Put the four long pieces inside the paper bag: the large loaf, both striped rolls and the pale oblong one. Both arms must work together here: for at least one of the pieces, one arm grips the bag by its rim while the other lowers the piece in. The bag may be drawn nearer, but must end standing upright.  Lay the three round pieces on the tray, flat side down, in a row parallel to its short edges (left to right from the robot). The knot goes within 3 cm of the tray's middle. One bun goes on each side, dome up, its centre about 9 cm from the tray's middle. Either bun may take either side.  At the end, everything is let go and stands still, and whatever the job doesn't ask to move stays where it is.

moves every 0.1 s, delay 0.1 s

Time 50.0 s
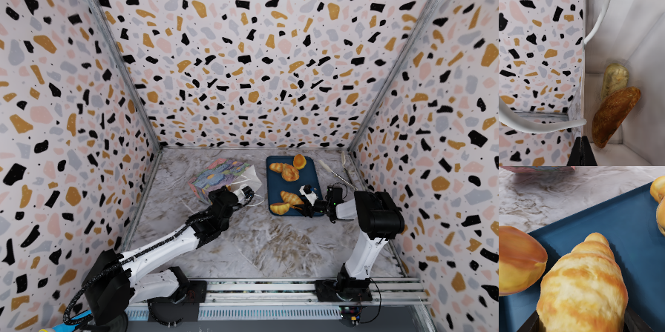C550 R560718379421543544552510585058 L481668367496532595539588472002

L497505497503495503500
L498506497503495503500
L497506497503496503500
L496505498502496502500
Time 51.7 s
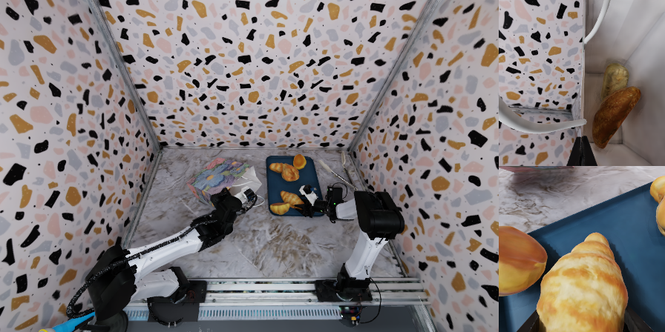C550 R560718379421543544552510585058 L481669366492528596538590477002

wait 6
R501493497494502501500
R502485494488505501500
R499471497486507501500
R496460501488508501500
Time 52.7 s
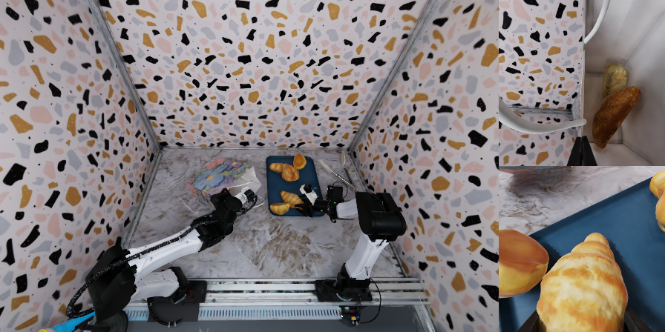C550 R560716379422545543554515583058 L481670366492528596537590477002

R493459504490508500500
R491462501489509500500
R489465498487509500500
R488465497487509500500
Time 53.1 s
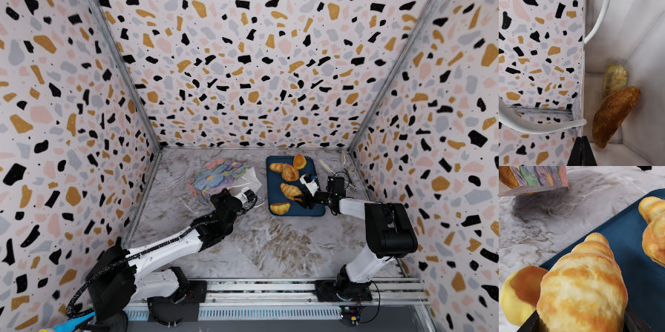C550 R557701381424548545559521578058 L481670366492529595537590476002

R485464494488509500500
R483464491489509499500
R482466488490508499500
R481467486491508499500
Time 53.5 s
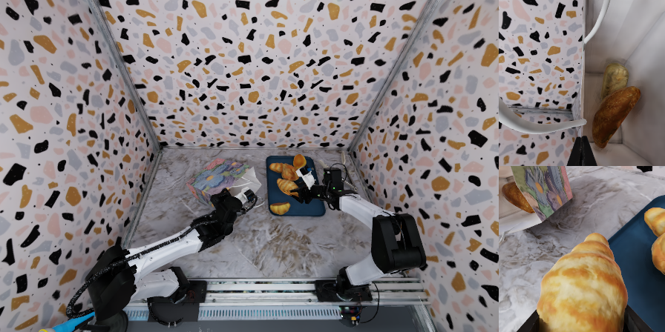C550 R550690379427552544563528572058 L481670366492529595537590476002

R480469485492507498500
R478471484492507498500
R475473484494505497500
R474476484496504497500
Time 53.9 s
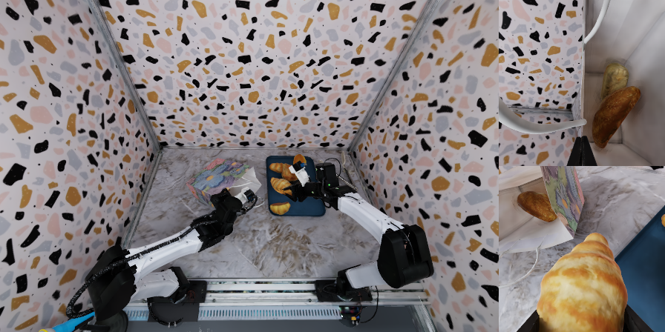C550 R539679373429557541566533568058 L481670366492529595537590476002

R472478483497503497500
R483483490499503498500
R480486494500501498500
R474489497502500499500
